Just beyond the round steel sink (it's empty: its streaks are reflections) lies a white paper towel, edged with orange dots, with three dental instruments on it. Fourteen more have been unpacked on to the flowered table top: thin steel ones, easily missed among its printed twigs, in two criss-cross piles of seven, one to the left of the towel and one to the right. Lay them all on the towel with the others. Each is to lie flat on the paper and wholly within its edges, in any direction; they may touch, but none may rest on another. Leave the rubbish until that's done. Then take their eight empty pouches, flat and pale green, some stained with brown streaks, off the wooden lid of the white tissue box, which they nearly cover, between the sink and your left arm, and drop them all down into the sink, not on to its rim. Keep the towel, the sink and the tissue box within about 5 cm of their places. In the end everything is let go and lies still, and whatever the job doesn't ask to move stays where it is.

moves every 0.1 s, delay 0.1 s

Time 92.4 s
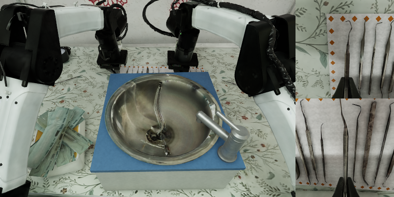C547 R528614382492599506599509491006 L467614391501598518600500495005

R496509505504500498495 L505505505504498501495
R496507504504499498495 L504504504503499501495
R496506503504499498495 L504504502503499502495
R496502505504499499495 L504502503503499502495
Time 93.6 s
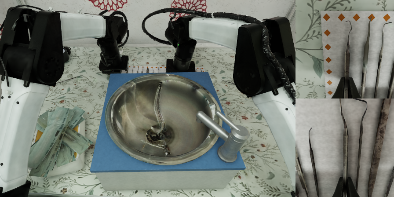C547 R528622383492599508599508490006 L468619392502598520600499495005

R498494500 L503499501
R498494501 L502499501
R499495502 L500498501
R500496503 L499498501
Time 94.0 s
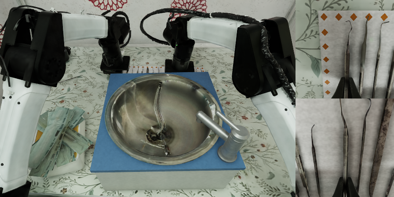C547 R527622383494599508599507491006 L469619391500598521600501496006

R501498502 L499498501
L500498501
hold
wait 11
R499500500500500500514 L500499501501500499514
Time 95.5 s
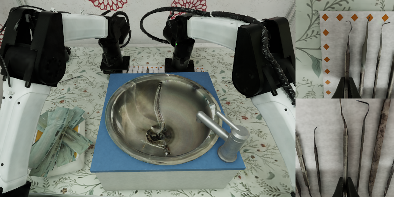C547 R527621383494599509599507491006 L469619392500598521600501496006

R499500500500500500508 L500499500500500499508
R500500500500500500505 L500499500500500499505
R501502499
R501502499
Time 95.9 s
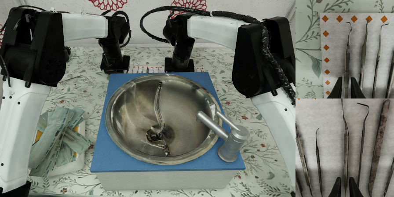C547 R527620384494599510599507491013 L469619392500598521600501496013

R500502498
R501502498
R501495499 L500493499
R501488499 L500486499
R503473499 L498471499
R504461500500498500500 L497457499500501500500
R514463500500494500500 L489455498500505501500
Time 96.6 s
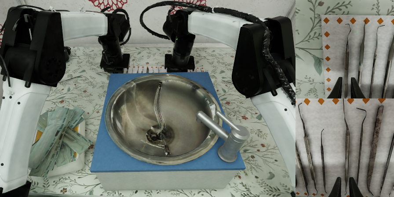C547 R526615384493599511599508491013 L469615392500598521600501496013

R524472499498490499500 L480459494499509501500
R540485498497484497518 L467469490498514501517
R547483501499480499518 L460474491499518501517
R535483501501482500511 L468480493500516501509
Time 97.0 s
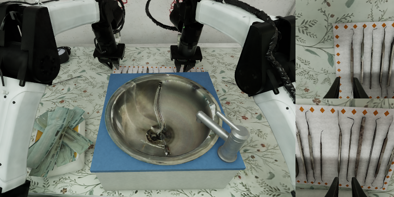C547 R533609385495599509600506499026 L464606393502598521599500489025

R532479502504479502500 L469487492499519501500
R529477504506476503500 L470492491499522501500
R522478503506479504500 L476494490498520500500
R527479505507478504500 L471492491499521500500
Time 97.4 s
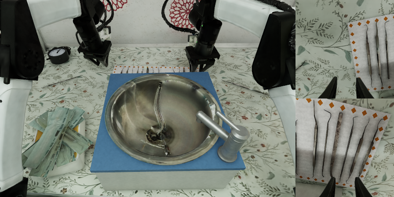C547 R546608385495600506599504515031 L453603393504598520597501474029

R533482505507477504500 L467490493500523500500
R526483503506479503500 L474490493500520500500
R529482504507478504500 L471491491500521500500
R530483503507476504500 L470492491500523499500
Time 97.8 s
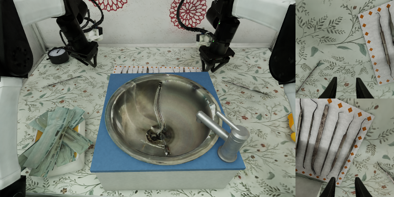C547 R557608385493600506595505531031 L442603393507598519591501459029

R523483500506478504500 L477491492500521499500
R528483501506478504500 L472491492500521499500
R531484500507476504500 L470491493501523499500
R524485498506479504500 L477493495501521499500
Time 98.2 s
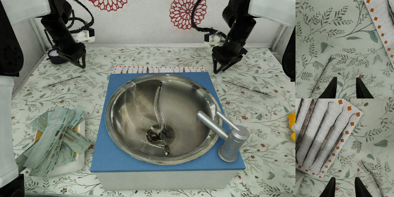C547 R567607385491599506588505547031 L432602392510598517583501444029

R529485496506478503500 L473498494500521499500
R530485497507476503500 L471503493498523499500
R524485496506478504500 L477507493497521498500
R528488494506478504500 L474514491496520498500
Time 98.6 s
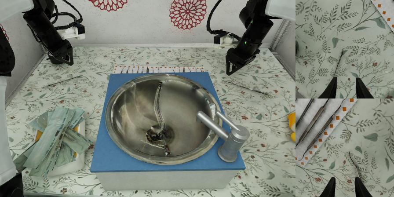C547 R578608384489599506578505562031 L422598393512598518572504430029

R530490491506477503500 L474517489495521497500
R524491491505479503500 L479514491496519497500
R524496491506480503500 L480520491496518497500
R521502491506481504500 L483526490496517497500
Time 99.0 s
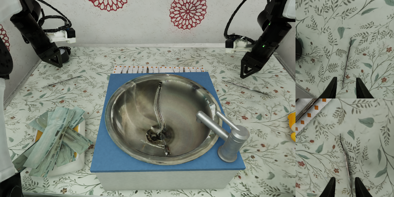C547 R589609382488599505567504574031 L412601393514598516560504420029

R513501492505485504500 L490523491496513497500
R506504496505489504500 L496528493497509497500
R499506501506492504500 L500528495498506497500
R496509500505494504500 L503530496498505497500
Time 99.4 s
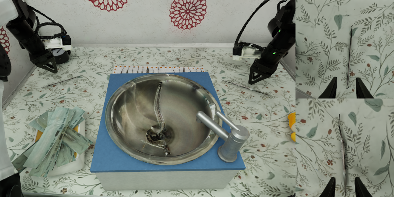C547 R595615378487599504559505581031 L407607391515598511551502414029

R496507501505496504500 L502525499499504497500
R496503503506496503500 L501520500500503497500
R496501503505497503500 L501520498499502497500
R496500502505497503500 L502522496498502496500
